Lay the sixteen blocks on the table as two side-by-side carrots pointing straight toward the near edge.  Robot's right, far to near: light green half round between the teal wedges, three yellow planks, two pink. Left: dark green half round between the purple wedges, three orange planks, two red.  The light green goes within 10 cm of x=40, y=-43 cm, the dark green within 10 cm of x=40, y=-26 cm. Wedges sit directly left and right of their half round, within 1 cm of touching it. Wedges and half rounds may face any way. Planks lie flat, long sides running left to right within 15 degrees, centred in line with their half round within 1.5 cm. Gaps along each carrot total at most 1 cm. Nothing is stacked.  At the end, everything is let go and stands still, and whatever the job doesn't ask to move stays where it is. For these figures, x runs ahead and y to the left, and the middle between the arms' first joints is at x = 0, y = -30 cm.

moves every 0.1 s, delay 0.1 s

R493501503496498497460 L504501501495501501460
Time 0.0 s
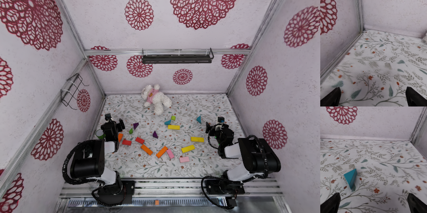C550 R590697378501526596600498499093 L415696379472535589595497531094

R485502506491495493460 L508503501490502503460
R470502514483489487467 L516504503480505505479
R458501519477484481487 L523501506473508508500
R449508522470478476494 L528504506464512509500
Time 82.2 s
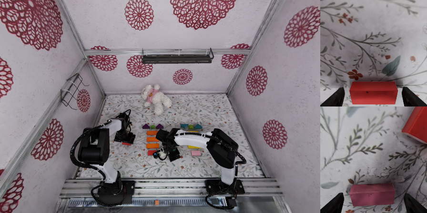C550 R515719329498600502462498592084 L438719351502600500599498484083

R504510500498500497500 L500500499500500500469
R504509499498500498500 L500500499500500500483
R503505499 L500500499500500500494
R501502499 L500500499500500500494
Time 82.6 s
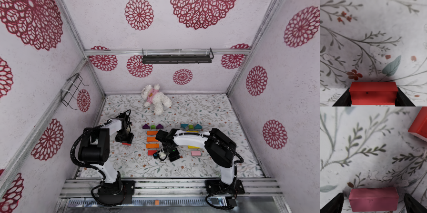C550 R516722328499600500462500592084 L438719351502600500599498483059

L500500499500500500494
R500500500500500500468 L500485499500500500504
R500500500500500500468 L500470499
R500500501500500500483 L500451499
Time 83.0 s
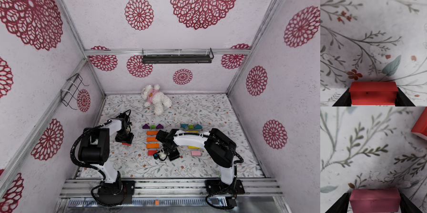C550 R516722328499600500461500592065 L438719350502600499599498484059

R500500500500500500493 L501434504
R500485500500500499493 L505445500
R500470500500500500493 L509463491
R500451501 L518484479496498500500
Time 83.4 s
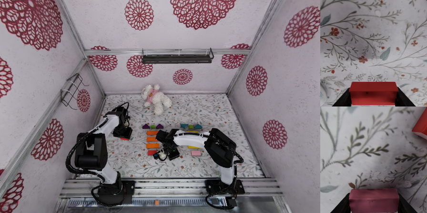C550 R516721328500600499461501592060 L438704352502600503599499484059

R499435501 L526492477496497500500
R506440499501507501490 L533494477499496500500
R514452497501514501490 L535495475500494499500
R530473492499529499490 L536496475501492499500
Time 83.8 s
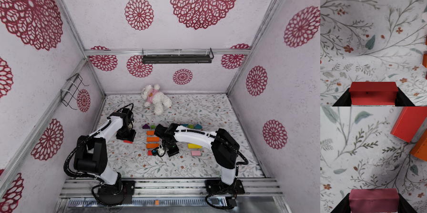C550 R514708329499600500462499593060 L446703346501600499598498483059

R538485492499542499504 L536496476501491499500
R546492490499555499500 L537497476501491499500
R547492491501563500490 L537497477501490499500
R546492492502569502490 L537497478501490498500
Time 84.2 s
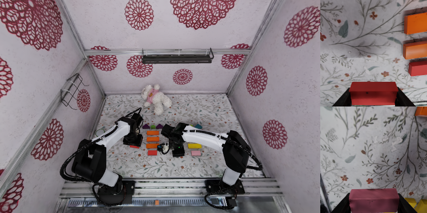C550 R526705325502600498499502600060 L458703337501600498599499485059

R544492494503571502490 L538497478501489498500
R542493495504572503504 L538497479501489498500
R541494496504572503500 L539497478502489498500
R541497495504572503490 L539497478502490498500
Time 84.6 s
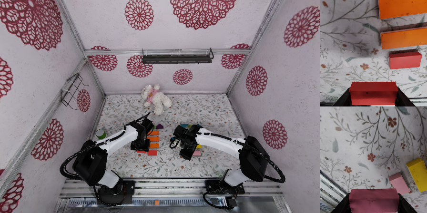C550 R540705322502600498561501579060 L470704330500600498599500490059

R542498496504573502490 L539498478501490497500
R535500497504564502490 L533498482501490498500
R529501498504554501504 L529499487500490498500
R516499501504536501500 L520497494501492498500
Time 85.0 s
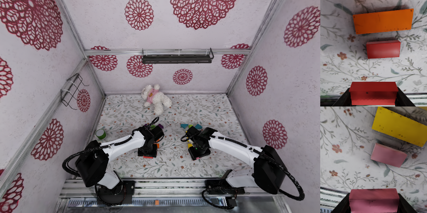C550 R553706320501600498597499525060 L480705322500600499600500494059

R507497503504521501490 L514495500501494497500
R501496505504511501490 L510493503502495497500
R501496505504507501490 L509493503501497497500
R501496505504505501504 L509493503501498497500
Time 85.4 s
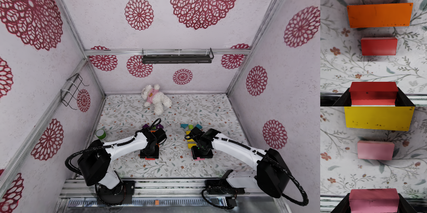C550 R556707319501600498600499504060 L482705320500600498600500499059

R501495505504504501500 L509493503501499497500
R501496504503503501490 L507494502
R502497503 L504497500
R502499502 L502499499
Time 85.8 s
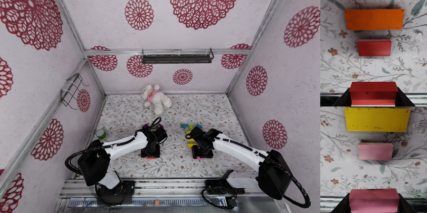C550 R556706320499600500600501500060 L484704321502600500600498501059

R501500501501500499504
hold
R501500501501499499490
hold
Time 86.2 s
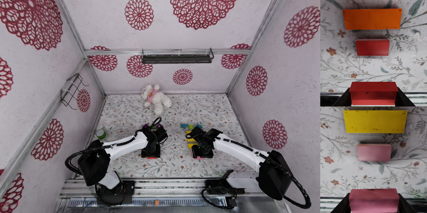C550 R556706321499600500600501499060 L484704321503600500600497501059

hold
R500500500500499500504
hold
R499513501500500500490 L500512503502500501500
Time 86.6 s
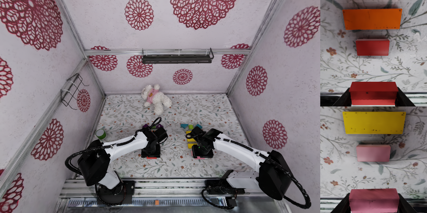C550 R556706321500600501600500499060 L484704321503600500600497501059

R499526503 L500524506503500501500
R499536503 L500535507504500501500
R498539505500500500504 L498541506504500501500
R496534507 L499536506504500500500
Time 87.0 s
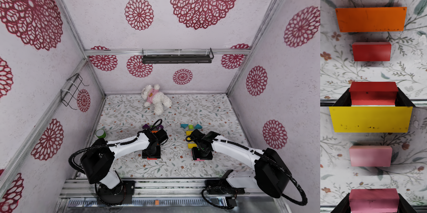C550 R557713320501600499600499499060 L484710321502600499600498500059

R494528508502500502490 L501530507505500499500
R494517508503500502490 L502518507505500499500
R495509507502500502504 L501511506504500499500
R496504505 L499505504503499500500
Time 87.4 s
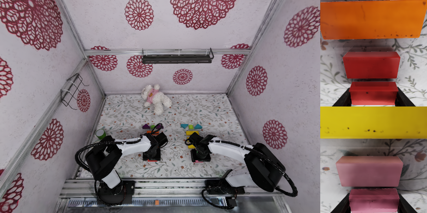C550 R557721321500600500600500499060 L485718322502600501600498500059

R498503503500500500490 L497505502
R499501504 L495503505
R500499507499500499504 L495501508
R500498515 L495500516
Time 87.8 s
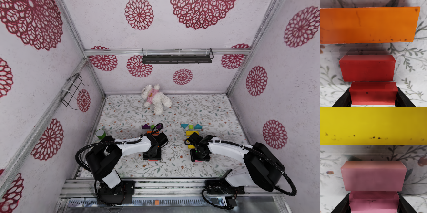C550 R556722322500600501600500499060 L486718323503600502600497500059

R499498522500500500490 L496499523
R498498529 L497498531
R497498533 L497498533
R497498535500498501504 L496499533
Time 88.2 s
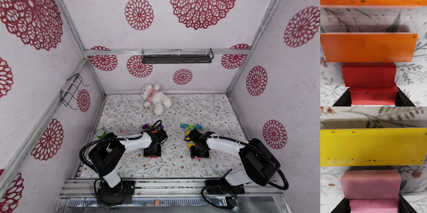C550 R556722327500600500600500497060 L486718329503600502600497502059

R497498536 L496499533501503501500
R497498535501497500490 L495499533501503501500
R497498535 L496499533501503501500
R498498530 L496499529
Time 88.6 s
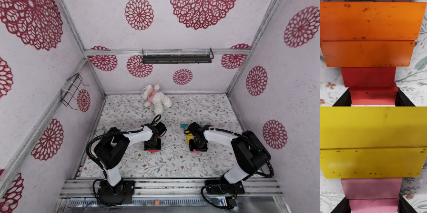C550 R556722338500600501600500497060 L486719339503600503600497502059

R499499526500498500504 L496499524
R500499516 L495499514
R500499509499498500490 L495499508
R500499504 L495499503
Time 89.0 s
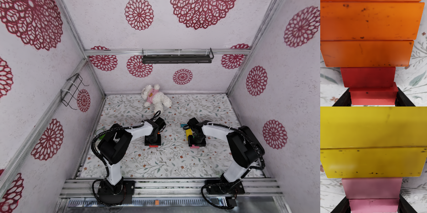C550 R556722345500600502600500498060 L486719346503600503600497501059

R500499503 L496499503
R500499503499500500504 L496499503
R500499503 L496499503
R500499502499500500490 L496499503
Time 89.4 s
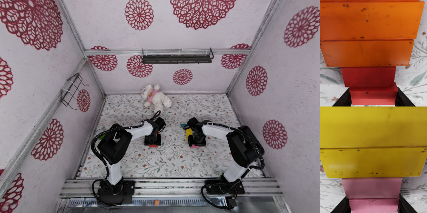C550 R556721345500600501600500499060 L485719346503600503600497500059

L497500503
R499500500500500500514 L499500502500500501514
R499500500500500501514 L500500502500500501514
R499500500500500501510 L500500501500500500509
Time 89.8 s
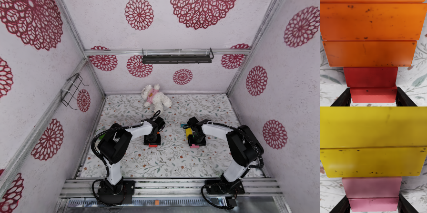C550 R556721345500600501600500499067 L485718347502600503600498500067

hold
L499501498
L500501498
R499485500 L500486497
R499470500 L500471497
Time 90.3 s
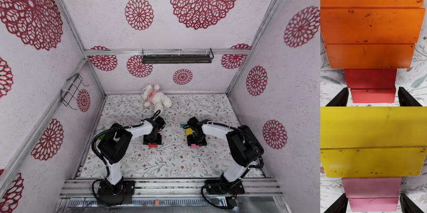C550 R556721345500600501600500499072 L485718347502600503600498500072

R499451500 L501451497
R500439498 L502436498
R511450494 L492447496
R522468489 L480466492
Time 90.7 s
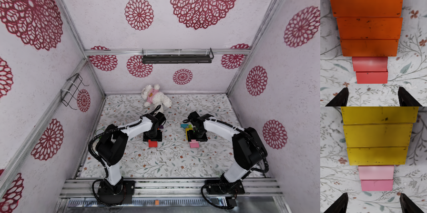C550 R554708349498600504600502499072 L486706349503600504600497500072

R542483485495500497500 L459481488496500502500
R553485486496499498500 L446485489496500502500
R564481488497498498500 L434482489496501501500
R571478488498496499500 L429478490497503500500
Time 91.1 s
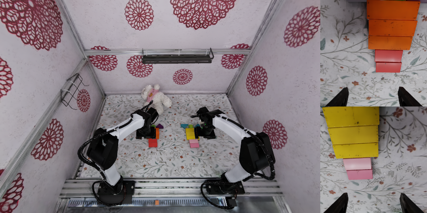C550 R567701349499600502600501495072 L473699348501600503600499503072

R561481487498494499500 L439480490497504499500
R549483489498493499500 L451484489497506499500
R525487492499492499500 L475492488497507499500
R510490495500492499500 L492497489497507499500
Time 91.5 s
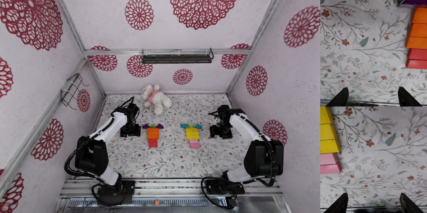C550 R588696347499600501600501493072 L452693348500600502600500506072

R501493495500494499500 L502499491498505498500
R500494496501496499500 L503499493499504498500
R499494497 L504499494500502498500
R500494498 L504499494
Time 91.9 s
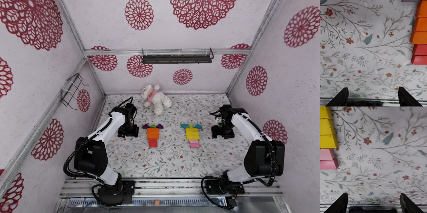C550 R589695346499600500600501498072 L450692347500600500600500502072

R500495498 L503499495
R501497499 L503498498
R500500499 L503499499
L502500500
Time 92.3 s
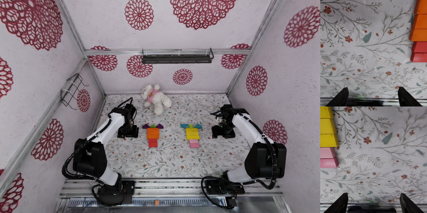C550 R589694346500600501600500499072 L450692346501600500600499501072

hold
hold
hold
hold
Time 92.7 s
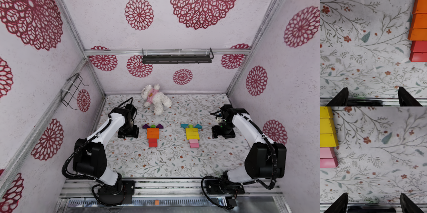C550 R589694346500600501600500499072 L451692346501600500600499501072

hold
hold
hold
hold
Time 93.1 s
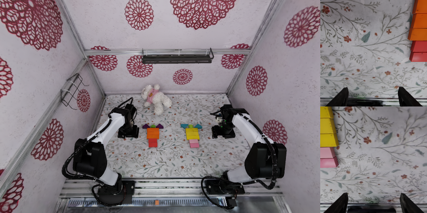C550 R589694346500600501600500499072 L451692346501600500600499501072

hold
hold
hold
hold
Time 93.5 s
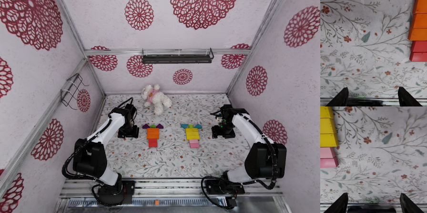C550 R589694346500600501600500499072 L451692346501600500600499501072

hold
hold
hold
hold
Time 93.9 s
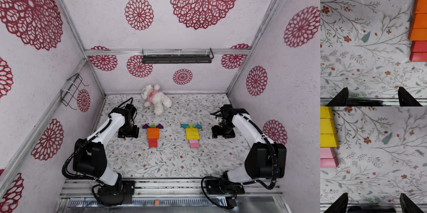C550 R589694346500600501600500499072 L451692346501600500600499501072

done
